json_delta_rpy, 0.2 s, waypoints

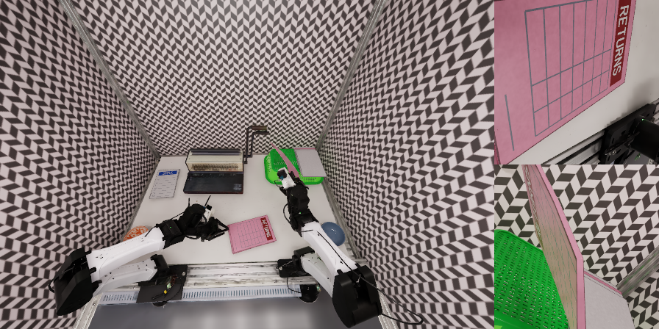R 342 -292 257, 99 -15 -7, -8 -79 61, 2. L 141 33 125, 11 -77 -63, 17 -61 77, 30. Camera -126 -61 883, 65 -3 -76, -5 -100 0

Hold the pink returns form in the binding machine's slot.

{"right": {"position": {"x": -15.1, "y": 46.5, "z": -7.1}, "rotation": {"roll": 27.9, "pitch": -1.1, "yaw": 0.7}, "grip": 0.00}, "left": {"position": {"x": 38.7, "y": 28.1, "z": 45.6}, "rotation": {"roll": -5.3, "pitch": -4.0, "yaw": 21.8}}}
